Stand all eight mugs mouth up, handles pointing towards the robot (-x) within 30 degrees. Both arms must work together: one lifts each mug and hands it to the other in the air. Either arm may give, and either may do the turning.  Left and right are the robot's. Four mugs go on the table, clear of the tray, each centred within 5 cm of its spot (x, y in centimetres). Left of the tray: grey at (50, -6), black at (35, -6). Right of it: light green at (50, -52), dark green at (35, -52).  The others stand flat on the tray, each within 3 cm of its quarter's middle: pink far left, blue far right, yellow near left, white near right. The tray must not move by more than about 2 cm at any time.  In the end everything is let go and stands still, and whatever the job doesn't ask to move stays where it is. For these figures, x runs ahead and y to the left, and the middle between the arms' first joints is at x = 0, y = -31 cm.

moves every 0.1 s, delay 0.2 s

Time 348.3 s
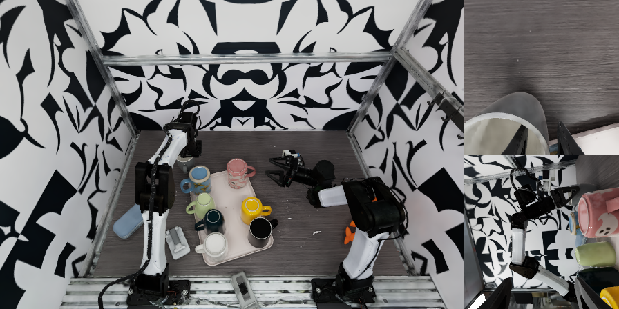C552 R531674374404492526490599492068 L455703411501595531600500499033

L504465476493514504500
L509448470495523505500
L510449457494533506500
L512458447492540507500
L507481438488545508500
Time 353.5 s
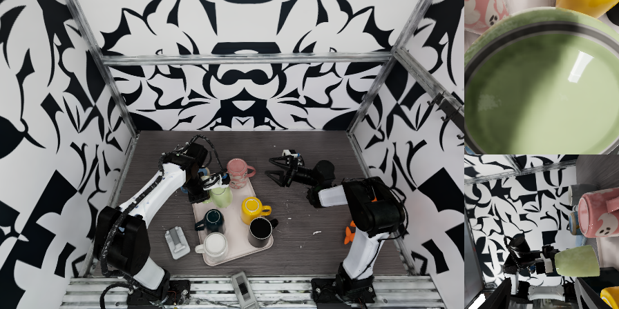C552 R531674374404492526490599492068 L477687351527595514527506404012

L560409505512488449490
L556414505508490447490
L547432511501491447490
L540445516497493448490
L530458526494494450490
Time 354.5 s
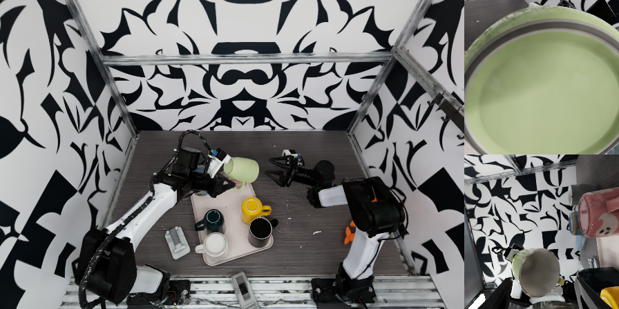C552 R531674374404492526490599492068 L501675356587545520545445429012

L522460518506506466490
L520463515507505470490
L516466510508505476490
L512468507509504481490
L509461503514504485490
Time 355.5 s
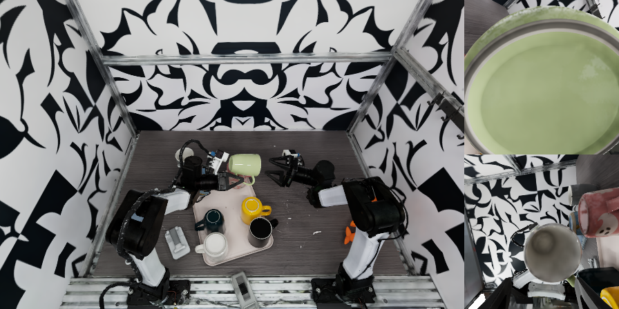C552 R531674374404492526490599492068 L509680364598515515521417448012

L502468501517501494490
L502471502515501495490
L501474502514500496490
L501477502512500496490
L500480502510500497490
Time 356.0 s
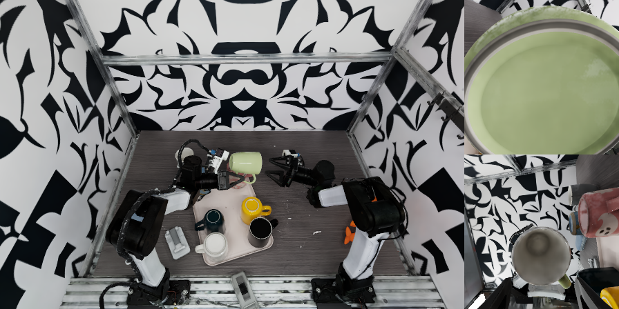C552 R531674374404492526490599492068 L509677363598511514517420443012

L500484502507500498490
L500491502504499499490
L500496503
L500499503
L500501503
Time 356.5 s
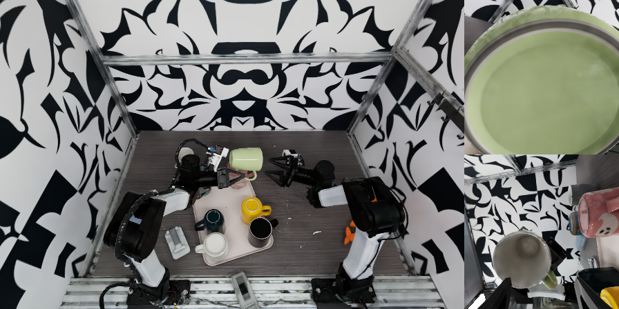C552 R531674374404492526490599492068 L509672363599507514514425436012

L500501503
L500502502
L500502502
L500503502
L500502501
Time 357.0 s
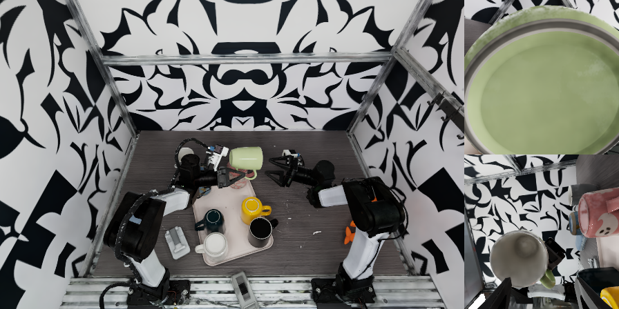C552 R531674374404492526490599492068 L509671364599507515515425436012

L500502500
L500502500
L500502500
R492500503499501500500 L500502500
R484501506497502501500
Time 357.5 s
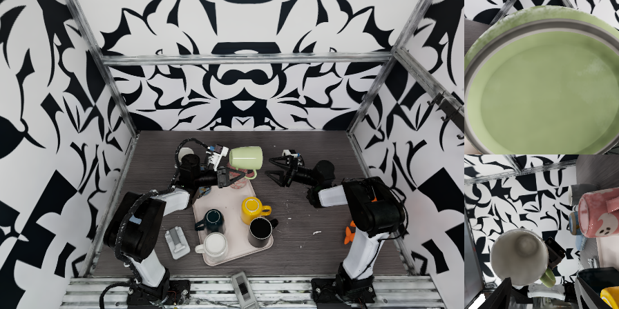C552 R531674374404492526490599492068 L509671364599507515515425436012

R473501508497502501500
R467503510495502501500
R468502511496502500500
R471501512497503500500
R481501512498503499500
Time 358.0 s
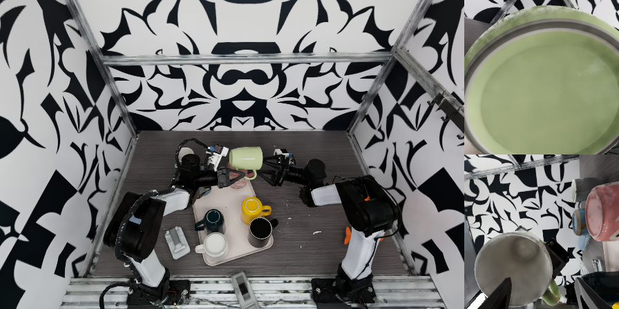C552 R520673374403491522489599491068 L509672364599507515515425436012

R488503511498504499500
R494503507498503499460
R497503505498503499460
R499503505499502499460
R500503505499502499472
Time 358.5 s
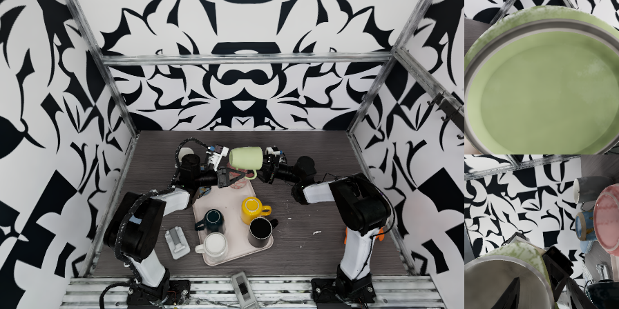C552 R514672376403491523489599490029 L510672364599507515515425436012

R500503503499501499481
R499500501502501499492
R499500501502501499492
R499500501502501499492
L499502497497502500530
L498502494497503500530
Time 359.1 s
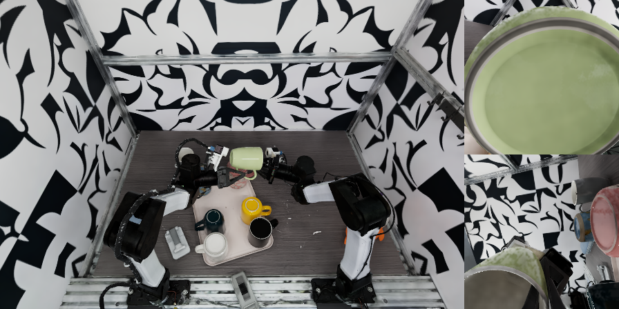C552 R515673377403492525489599487009 L509672364599507515516426434012

R504510504496503494492 L485509491496503502522
R511515508491505490492 L472519488494502505500
R521514510487507485492 L461522482497501509500
R530510513487511482492 L454519475502501512500
R540504517488514479492 L458517467506504515500
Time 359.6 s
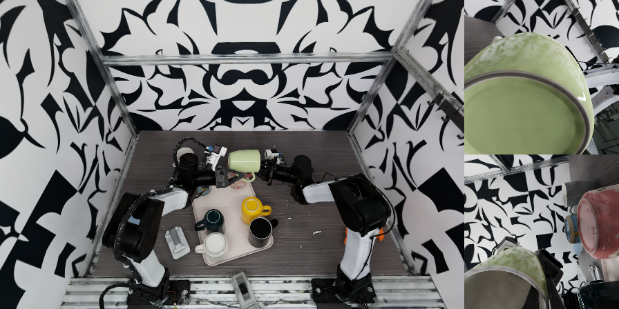C552 R514678377403500525497599486009 L506672364598509515517424437041

R546500520489516477492 L464524462506505517500
R544493515490514476492 L468538461501506520500
R543488510491512476492 L469542461499506522500
R545488507490511474492 L467539460500507524500
R548490506489511472492 L465537457501508526500
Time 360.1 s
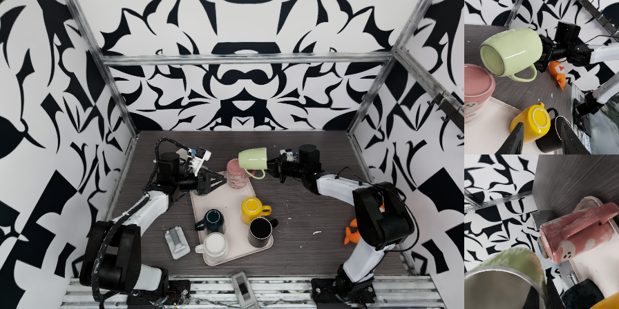C552 R529684385416537540525591468009 L490671357595524519530442424041

R551490506488511469492 L462537454502511530500
R552489505487511468492 L459538450501513532500
R552492506486511467492 L457538448501517535500
R554502506484512465492 L455538447501519537500
R555513505482513464492 L458539449501521538514
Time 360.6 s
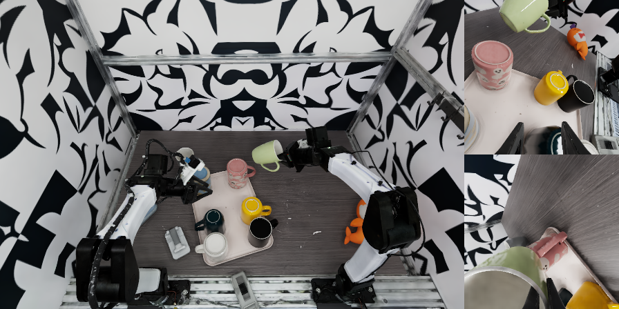C552 R546679391445571544555570455009 L476677350583552521541470414041

R557516504481514463492 L459540451500522539514
R556516506483515463492 L468544453498523536508
R555515509486515464492 L476546456497522533500
R549519511489514467492 L488545458493520526500
R542522513491513471492 L495545456489517520500
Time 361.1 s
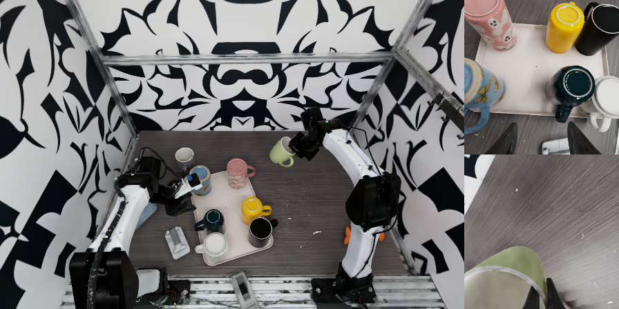C552 R565684399492594533574528439009 L463685342555581519528503404055

R531528508493511478492 L495536464488511513500
R524530503495510484492 L494527470488506508500
R517525495496509490492 L494520473488504505500
R513521492498508494492 L497519473487503503500
R509515493499507497492 L498519472486503502500
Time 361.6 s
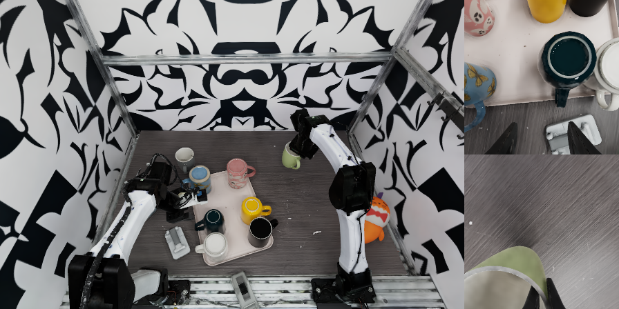C552 R575697403520595523575500434009 L462692338542589515516509402055

R507508495500507499492 L498518472486503501500
R505499499502507500492 L498516473487502501500
R505497500502507500492 L499512478489502501500
R505498498502507500492 L499508484491501500500
R505498498502507500492 L500504490494500500500
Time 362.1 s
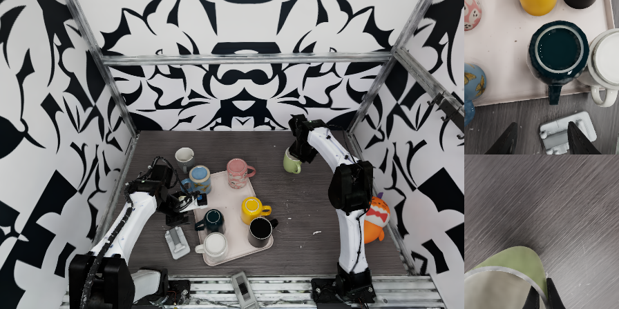C552 R576701402523595521575497433009 L461695334541591508513503401055

R505498498501507500492 L500502494496500500500
R504498497501506500492 L500501497
R504498497501504501492
R503498497
R502497498
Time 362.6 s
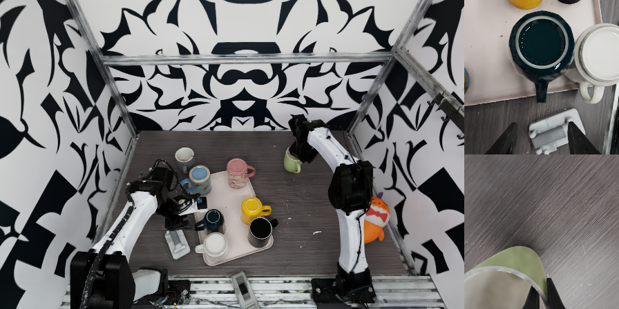C552 R576701402524595521571497430009 L461696331541591503513498401055

R500493500
R500493501
R500493501
R499496502 L505507507503499499500
R499500502501500500492 L509514514506498498500
R499505502 L514523513506499498500
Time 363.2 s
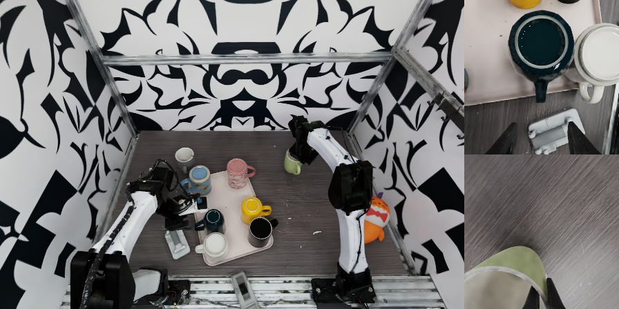C552 R576702401524595520570497429009 L461697331541591503513498401055

R499510501 L517527513506499498500
R501513500 L517527509504499498500
R501515498498500500492 L515525507502498499500
R501509499498500500526 L510515508502498499491
R500507498498500500526 L507508509503498499491
